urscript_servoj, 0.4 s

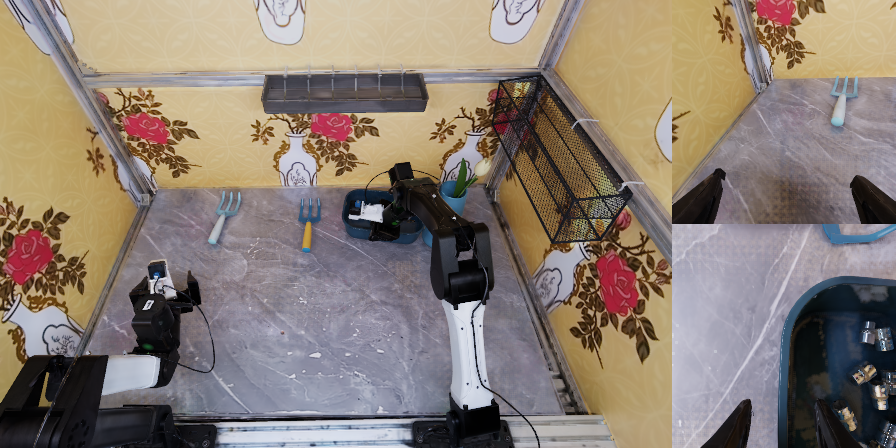R joints 9 135 114 -52 -23 -70, 511 -159 66, 22 43 -87, 97 -16 17, 47. L joints -2 76 7 56 -19 5, 329 351 124, 93 30 -21, 27 -95 -16, 92. Camera -133 -52 875, 64 0 -77, -2 -100 -1
servoj([0.1591, 2.3532, 1.9966, -0.8998, -0.4042, -1.2303]) # right
rq_move(125) # right
servoj([-0.0328, 1.3345, 0.1268, 0.9784, -0.3256, 0.0848]) # left
rq_move(0) # left

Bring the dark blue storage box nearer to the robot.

servoj([0.1556, 2.3683, 1.9617, -0.8526, -0.4039, -1.2395]) # right
rq_move(128) # right
